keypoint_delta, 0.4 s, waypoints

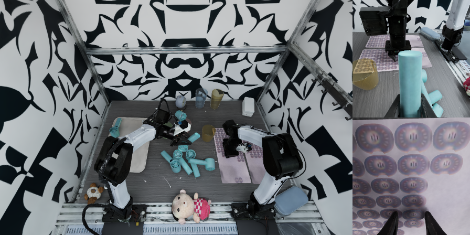R 303 872 420, 0 100 -1, 2 -1 -100, 34. L 70 710 415, 92 35 -18, -16 -10 -98, 22. Camera 887, 0 78 62, 100 0 0

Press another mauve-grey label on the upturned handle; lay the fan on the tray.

R501508498500501487500498499 L500500500502501511498499489
